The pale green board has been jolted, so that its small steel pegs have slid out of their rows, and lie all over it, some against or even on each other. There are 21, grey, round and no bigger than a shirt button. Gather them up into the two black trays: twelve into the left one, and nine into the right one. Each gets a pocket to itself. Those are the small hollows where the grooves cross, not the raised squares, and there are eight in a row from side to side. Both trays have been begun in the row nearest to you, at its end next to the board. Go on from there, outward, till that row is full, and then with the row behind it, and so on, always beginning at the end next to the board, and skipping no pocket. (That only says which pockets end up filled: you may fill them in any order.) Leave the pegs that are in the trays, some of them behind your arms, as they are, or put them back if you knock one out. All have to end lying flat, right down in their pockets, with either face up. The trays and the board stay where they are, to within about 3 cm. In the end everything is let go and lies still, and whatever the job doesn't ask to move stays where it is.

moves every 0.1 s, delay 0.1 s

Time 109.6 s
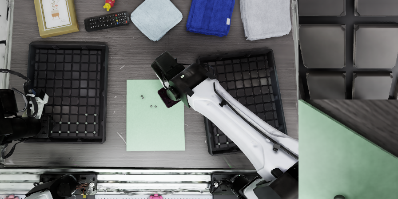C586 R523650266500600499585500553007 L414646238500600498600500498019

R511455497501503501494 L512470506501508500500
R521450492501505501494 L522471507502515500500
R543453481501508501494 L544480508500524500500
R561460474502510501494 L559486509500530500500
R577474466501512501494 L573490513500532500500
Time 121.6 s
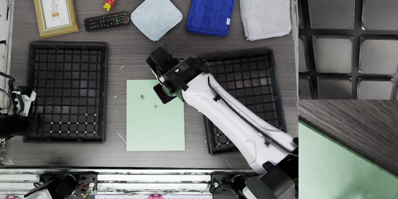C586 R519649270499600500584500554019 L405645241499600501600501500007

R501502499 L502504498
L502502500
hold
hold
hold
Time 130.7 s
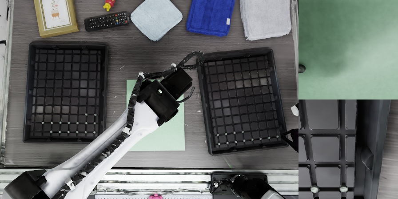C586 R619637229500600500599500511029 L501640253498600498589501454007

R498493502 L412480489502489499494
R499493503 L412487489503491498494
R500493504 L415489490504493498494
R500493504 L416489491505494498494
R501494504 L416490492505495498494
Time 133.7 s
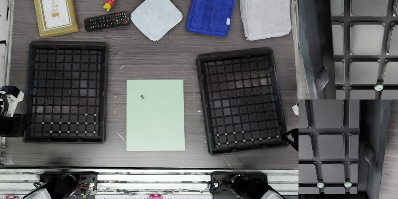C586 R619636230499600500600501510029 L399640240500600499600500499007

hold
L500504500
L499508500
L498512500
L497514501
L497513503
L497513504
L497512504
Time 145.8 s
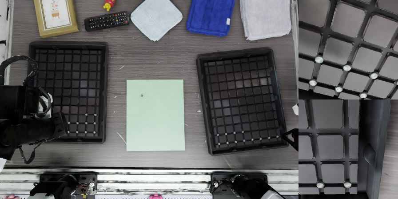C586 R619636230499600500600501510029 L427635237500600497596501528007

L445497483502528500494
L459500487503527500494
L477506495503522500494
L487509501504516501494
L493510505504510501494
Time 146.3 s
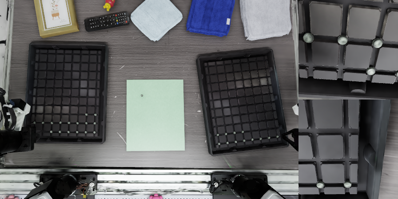C586 R619636230499600500600501510029 L408637230501600496600499506007

L495508507504506501494
L494502508504502501494
L494498508504501501494
L495496507504500501494
L496496506504499501494
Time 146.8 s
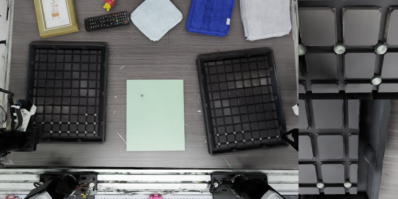C586 R619636230499600500600501510029 L407641230501600496600499498007

L496495506503499501494
L497495505503499501494
L497495505503499501494
L497495505503499501494
L498495505
L498495505
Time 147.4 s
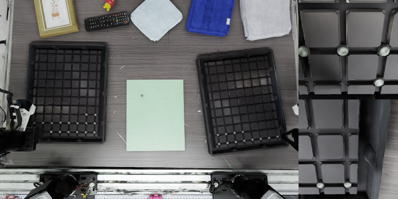C586 R619636230499600500600501510029 L407641230500600497600500498007

L499496504
L499497503
hold
hold
hold
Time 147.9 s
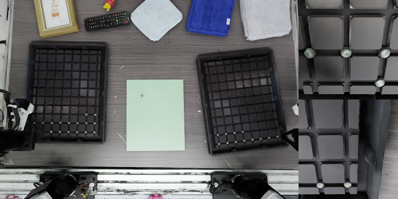C586 R619636230499600500600501510029 L406640231500600499600500498007

hold
L500504500
L499508500
L499512500
L499516498
L501518496497500498494
L502519494497500498494
L503516494497501498494
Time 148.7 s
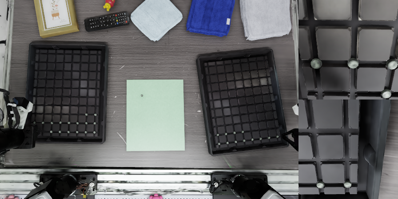C586 R619636230499600500600501510029 L405642233499600501600501499007

L503514494497501498494
L503512494497501498494
L503512494497501498494
L504511493497501498494
L505511493496501498494
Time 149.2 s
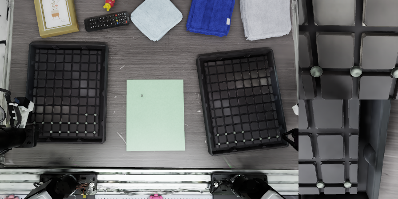C586 R619636230499600500600501510029 L405644233499600502600501500007

L505511492496501498494
L505510492496501498494
L505510492496501498494
L505509492496501498494
L504508493496501499494
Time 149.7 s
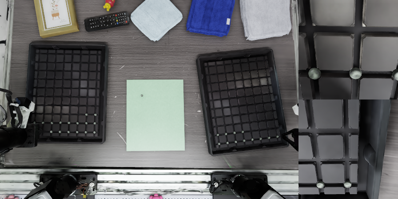C586 R619636230499600500600501510029 L405645232499600501600501500007

L502505496
L501502498
hold
hold
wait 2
L499500500500500500514
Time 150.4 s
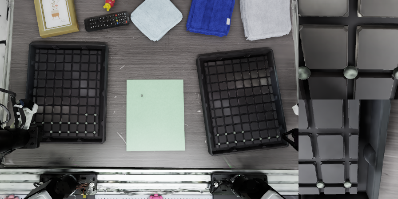C586 R619636230499600500600501510029 L406647231500600499600500500007

L500500500500500500514
L500499500500500500511
hold
hold
hold
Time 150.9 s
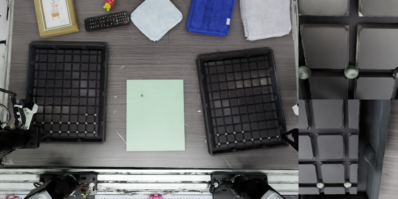C586 R619636230499600500600501510029 L405647231500600499600500499019

L500495500
L500490500
L501482501
L501473503
L510470508502503501500
L521472510502505501500
L543482515500506500500
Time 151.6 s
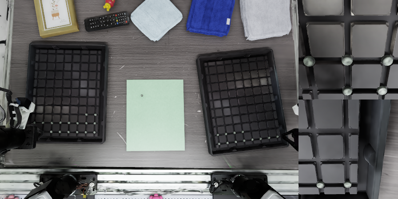C586 R619636230499600500600501510029 L407641232500600499600500496019

L556489519499505499500
L569493525500504499500
L573494529500501499500
L577496532501499499500
L578496535501498499500
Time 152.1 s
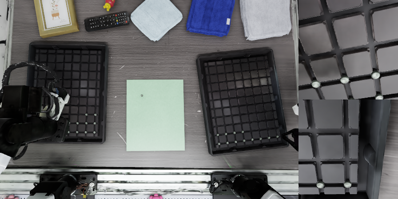C586 R619636230499600500600501510029 L433638240499600498597501476019

L579496536502497499500
L580496538502498499500
L580496537502499499500
L580497536502500499500
L575497531501501499500
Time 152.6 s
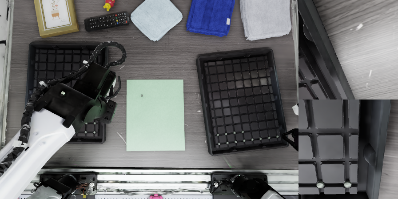C586 R619636230499600500600501510029 L467638254498600499594502466019

L569498527500502499500
L552501519498502500500
L538505513498502501500
L519511505497501501500
L508515500497500501500
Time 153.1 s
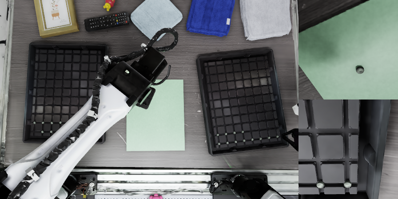C586 R619636230499600500600501510029 L492639264500600501591501459019

L503514499
L502513500
L502511500
L501510499
L502508499
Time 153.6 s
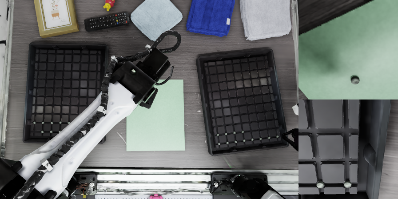C586 R619636230499600500600501510029 L493642264499600500591501459019

L501507499
L501506499
L501506499
L501506499
L501504499
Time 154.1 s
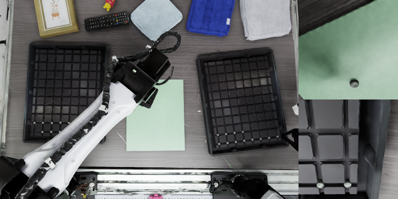C586 R619636230499600500600501510029 L493643264499600500591501459019

hold
hold
hold
hold
L501503500
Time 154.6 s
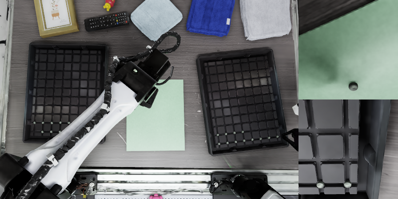C586 R619636230499600500600501510029 L494644264499600499591501460019

L502507501
L503511501
L503513502
L503512501
L503510502
L503507502
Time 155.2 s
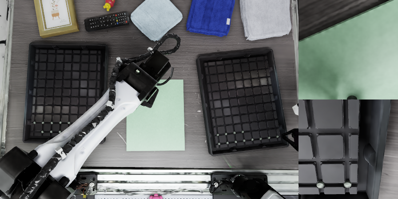C586 R619636230499600500600501510029 L494648264499600499592501460019

L502506501
L502505501
L501504500
L501503500
L501503500
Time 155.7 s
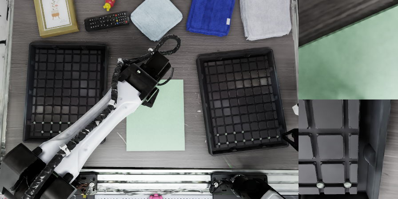C586 R619636230499600500600501510029 L495650265499600499592501460019

L500503499
L500502499
hold
hold
hold
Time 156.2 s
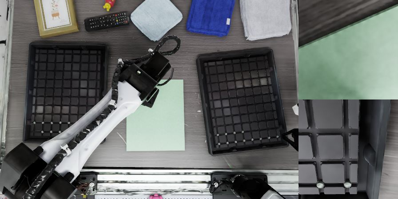C586 R619636230499600500600501510029 L495650265499600499592501460019

L500501500500500500480
L500501500500500500480
L500501500500500500493
L500500500500500500494
L500500500500500500494
L500495500
L500489500
L499477500
L498465499
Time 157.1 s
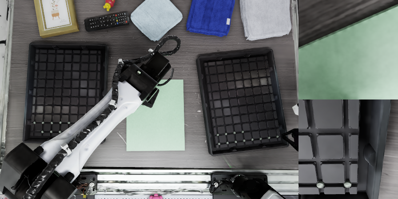C586 R619636230499600500600501510029 L495650265499600499591501460007

L490455497501498500494
L480450494502496499494
L459453487502494499494
L443460482502492499494
L425472478501490500494
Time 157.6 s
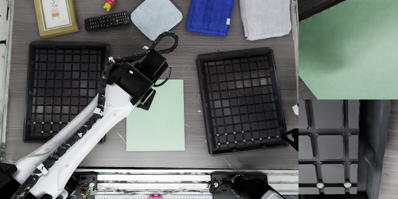C586 R619636230499600500600501510029 L489640261498600498593501462007

L421482477502491500494
L421487477503493499494
L424488479505495498494
L425487482506496498494
L425488481506496498494
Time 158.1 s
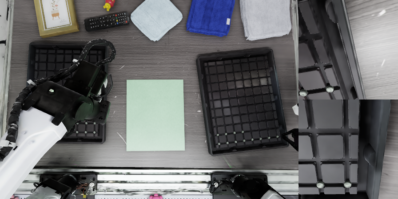C586 R619636230499600500600501510029 L456636250498600494598501478007

L425490480505497499494
L424492478504498500494
L424492477504499500494
L424493475503500501494
L428493474502501501494
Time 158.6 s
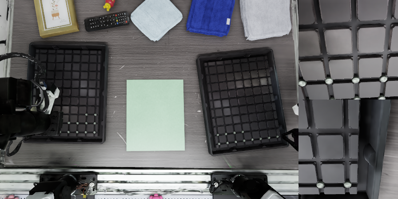C586 R619636230499600500600501510029 L424635241501600497600499494007

L433493474502502501494
L448497479501503501494
L461501484501503501494
L478507492501505502494
L487511498502504502494
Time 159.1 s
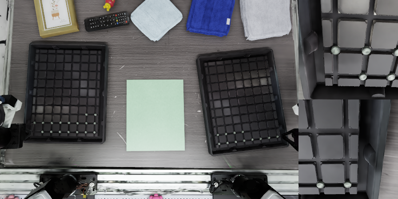C586 R619636230499600500600501510029 L401636233502600497600498502007

L493511500502503502494
L494509501502502502494
L493504502502502502494
L494500502502501502494
L494498501502501502494
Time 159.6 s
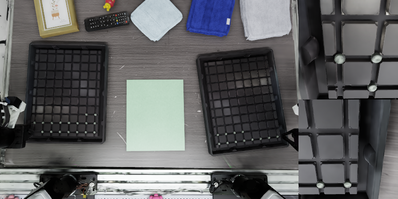C586 R619636230499600500600501510029 L400641232502600497600498499007

L495497500
L496497500
L496497499
L497497499
L498497500
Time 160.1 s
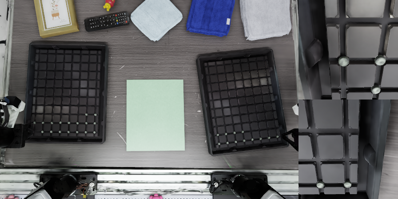C586 R619636230499600500600501510029 L399641232501600498600499499007

L499497500
L499497500
L499498500
hold
hold
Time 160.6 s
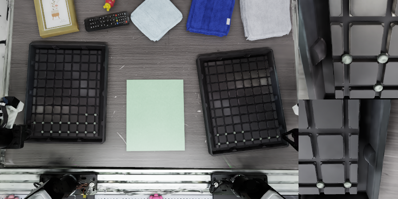C586 R619636230499600500600501510029 L399640232500600499600500498007

hold
L500504500
L499507500
L499511500
L498512501
L498512502
L497512502
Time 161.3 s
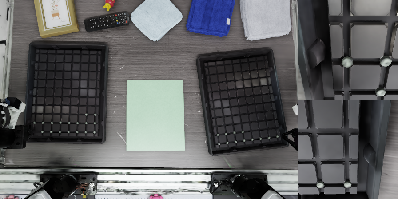C586 R619636230499600500600501510029 L399642232500600499600500498007

L498511502
L499509501
L500508501
L500507501
L500507500
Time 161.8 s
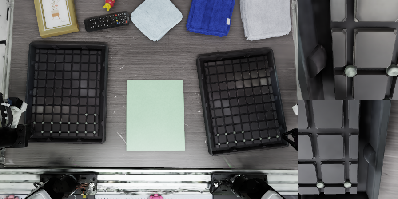C586 R619636230499600500600501510029 L398645232499600500600501499007

L500506500
L500505500
L500505500
L501505500
L501503500
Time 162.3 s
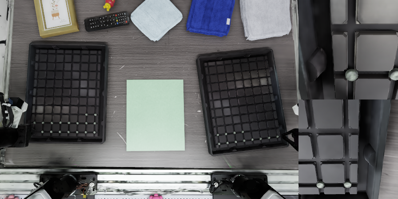C586 R619636230499600500600501510029 L398646232500600499600500498007

hold
hold
hold
L500500500500500500514
L500500500500500500514
L500500500500500500511
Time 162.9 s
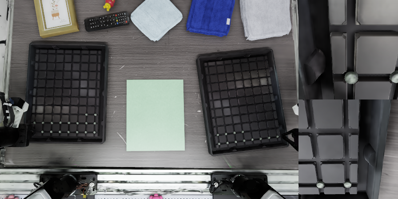C586 R619636230499600500600501510029 L398646232500600499600500498014

hold
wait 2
L500495500
L500491500
L500482502500500500507
L500473505501500500507
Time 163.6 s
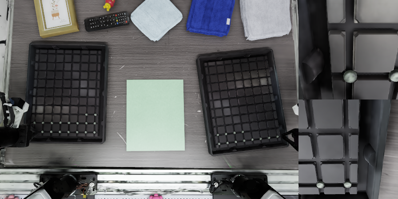C586 R619636230499600500600501510029 L398646232501600498600499498021

L499469510502500501507
L500470510
L502479507
L503486504
L503491502
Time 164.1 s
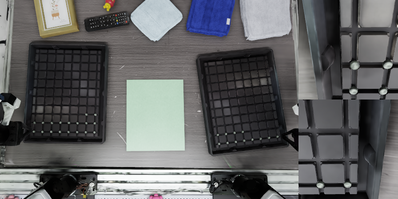C586 R619636230499600500600501510029 L397639235500600499600500498029

L502492502
L501492503
L500492504
L500493504
L500494502
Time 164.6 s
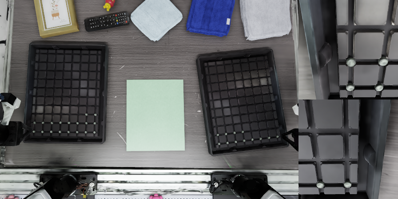C586 R619636230499600500600501510029 L398638235501600498600499498029

L500496501
hold
hold
hold
hold
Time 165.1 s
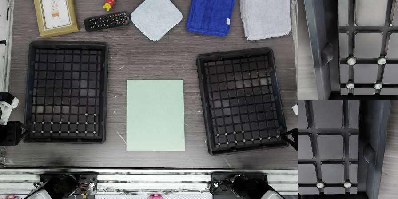C586 R619636230499600500600501510029 L398636235500600499600500499029

hold
hold
hold
hold
hold
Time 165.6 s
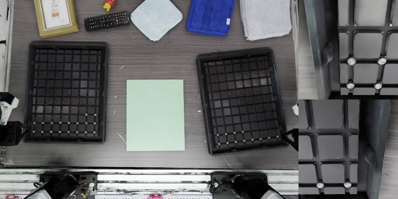C586 R619636230499600500600501510029 L398636235500600499600500499029

hold
hold
hold
hold
hold
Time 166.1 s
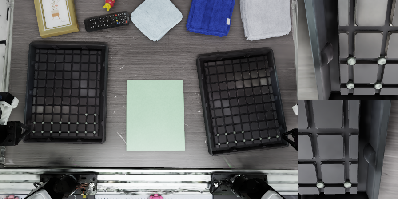C586 R619636230499600500600501510029 L398636235500600499600500499029

done
